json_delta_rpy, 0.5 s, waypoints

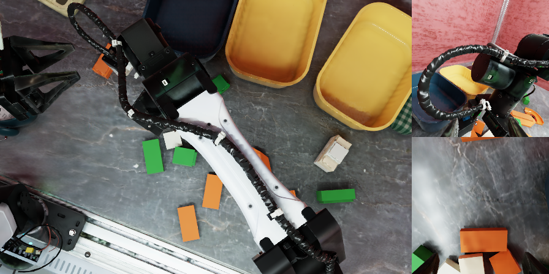R 291 151 65, 9 25 -96, 98 -22 4, 79. L 255 261 233, 63 -77 1, -74 -60 29, 50. Camera 154 22 743, 14 4 -99, 36 -93 2

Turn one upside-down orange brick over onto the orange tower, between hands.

{"right": {"position": {"x": 3.6, "y": -0.9, "z": -49.0}, "rotation": {"roll": -3.2, "pitch": 2.9, "yaw": -0.2}}, "left": {"position": {"x": -1.2, "y": -0.9, "z": -0.4}, "rotation": {"roll": 0.6, "pitch": -0.7, "yaw": -0.4}}}
